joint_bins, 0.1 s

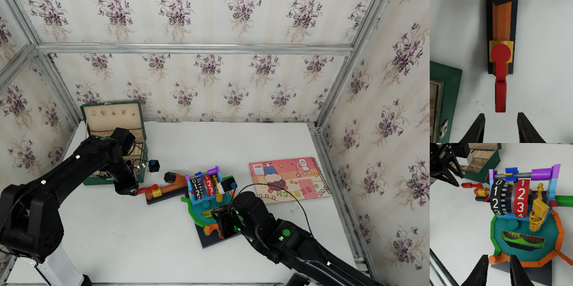R joints 46 54 39 -23 1 20, 211 -84 175, 57 56 -61, 52 -81 -26, 24. L joints -14 102 82 -65 6 54, 329 204 105, 6 -13 -99, -93 -37 0, 36. Camera -113 -62 867, 65 -1 -76, 0 -100 2

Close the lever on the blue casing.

128 128 128 128 128 128 68 128 130 127 130 128 128 104
